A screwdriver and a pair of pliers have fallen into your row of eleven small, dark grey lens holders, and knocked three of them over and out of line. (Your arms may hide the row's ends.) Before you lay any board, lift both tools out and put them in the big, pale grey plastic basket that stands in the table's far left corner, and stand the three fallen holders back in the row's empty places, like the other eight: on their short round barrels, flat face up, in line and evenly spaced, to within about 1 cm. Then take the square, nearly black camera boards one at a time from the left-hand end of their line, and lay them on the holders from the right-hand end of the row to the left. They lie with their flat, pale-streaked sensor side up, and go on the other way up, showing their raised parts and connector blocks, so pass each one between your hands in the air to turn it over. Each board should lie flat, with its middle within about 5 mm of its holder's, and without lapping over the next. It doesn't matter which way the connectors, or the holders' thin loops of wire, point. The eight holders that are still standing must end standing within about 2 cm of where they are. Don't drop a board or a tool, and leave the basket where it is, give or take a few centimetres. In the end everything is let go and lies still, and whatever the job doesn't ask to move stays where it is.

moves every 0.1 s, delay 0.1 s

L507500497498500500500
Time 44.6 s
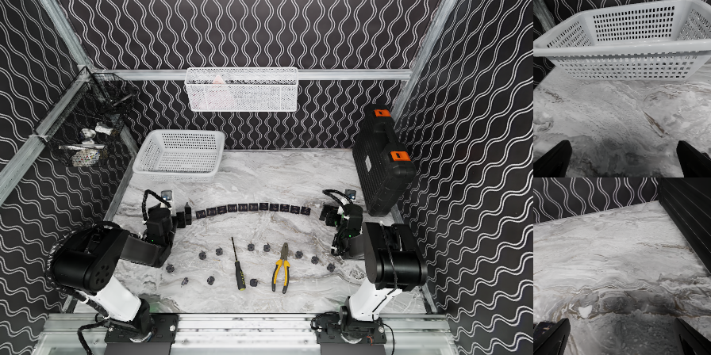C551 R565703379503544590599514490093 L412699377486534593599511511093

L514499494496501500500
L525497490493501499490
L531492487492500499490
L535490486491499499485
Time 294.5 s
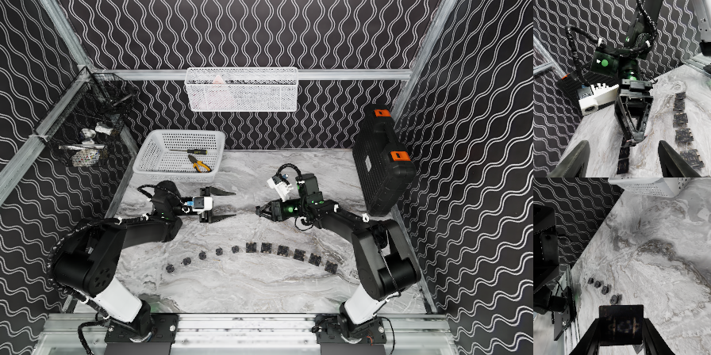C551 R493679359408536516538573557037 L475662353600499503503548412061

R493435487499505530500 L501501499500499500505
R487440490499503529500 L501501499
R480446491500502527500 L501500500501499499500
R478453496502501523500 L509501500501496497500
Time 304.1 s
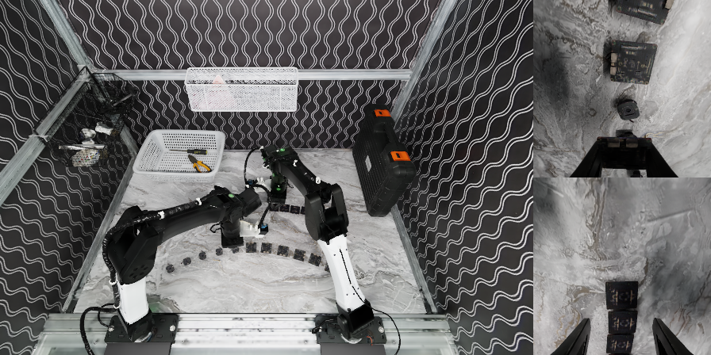C551 R505706388491600500508501600056 L470704341496600502515503401037

R495513509503500502500 L508516505502500498500
R497513504 L503517501
R499513501501500501500 L500518498500500500500
R498510501501500501500 L500516498
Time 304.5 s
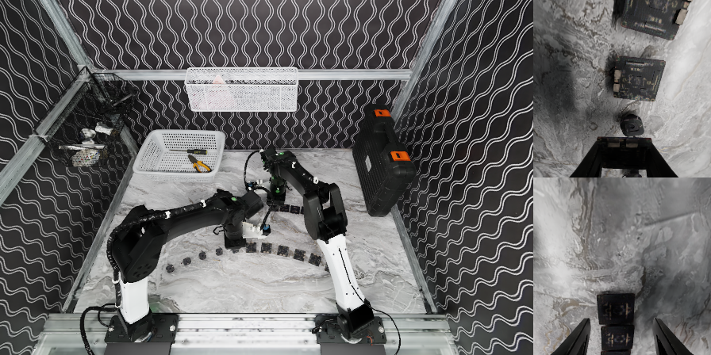C551 R505712388491600499508501600056 L471708341497600503515503401037

R497506503501500501500 L500513500500500500500
R497505504 L501511501
R498506502 L500511500500500500500
R498505502 L500509500
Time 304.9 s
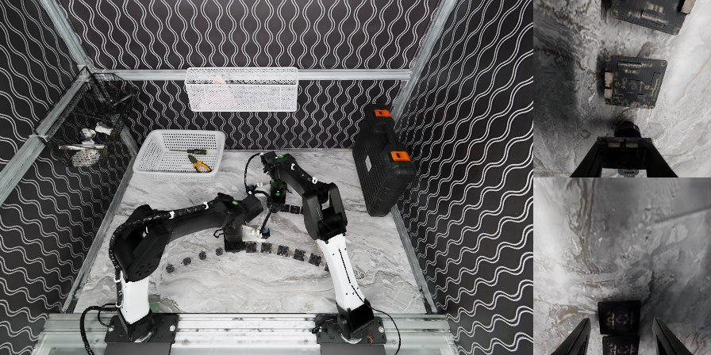C551 R505714387491600499508502600056 L470712341496600502515503401037

R499504500501500500500 L498508499
R499502500 L497507498500500500500
R499501500501500501500 L497506498
L499503499
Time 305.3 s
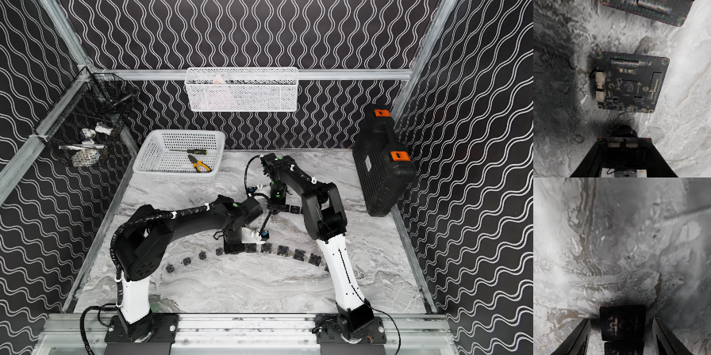C551 R505715387492600499508502600056 L469714339495600501515502401037

hold
L501500502
hold
hold
hold
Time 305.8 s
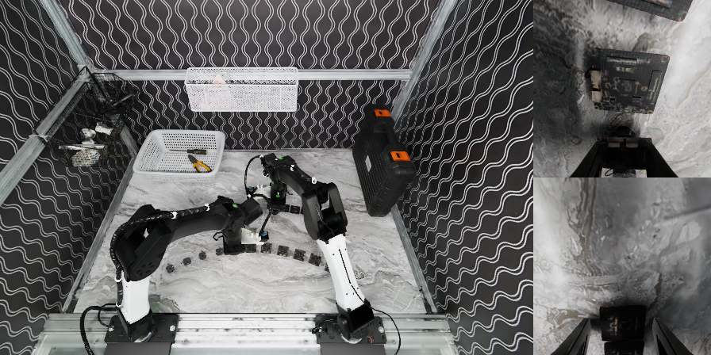C551 R505715387492600499508502600056 L469714340495600501515502401037

hold
hold
hold
hold
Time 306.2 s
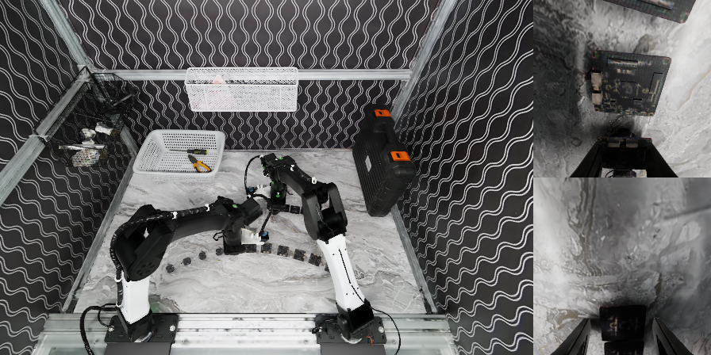C551 R505715387492600499508502600056 L469714340495600501515502401037

R499501500500500501475 L500499500500500500525
R499501500500500501475 L500499500500500500525
R499501499499500501485 L500499500500500500517
R499501498
